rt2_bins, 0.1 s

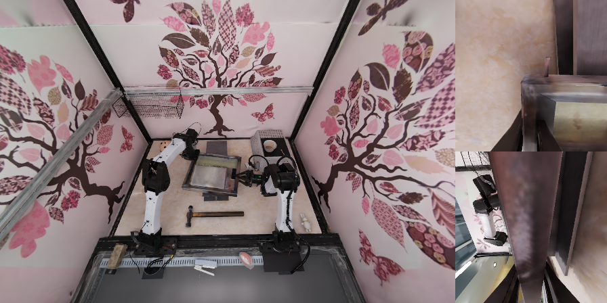R 335 -116 95, 12 99 0, -2 0 -100, 33. L 476 164 97, 20 -3 -98, -16 -99 0, 18. Camera -139 -58 899, 65 0 -76, -2 -100 -1

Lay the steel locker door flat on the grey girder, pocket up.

0 128 128 128 128 128 128 255 128 128 128 128 127 128 255
